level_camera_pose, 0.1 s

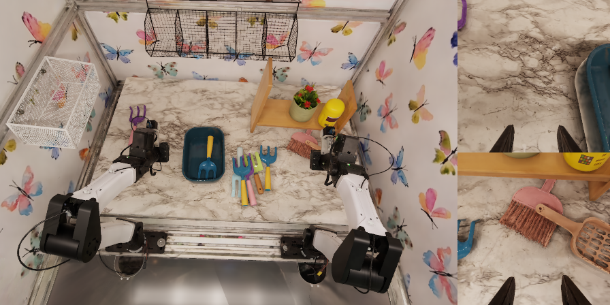R 343 786 416, 0 78 63, 100 1 -2, 46. L -240 820 463, 11 73 68, 99 -10 -6, 43. Camera 914, 2 88 48, 100 -2 0
R586697354500578563600501498046 L440705366511573568599490494043

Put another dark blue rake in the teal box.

R586697354500578563600501499046 L447702361504577563600493501044
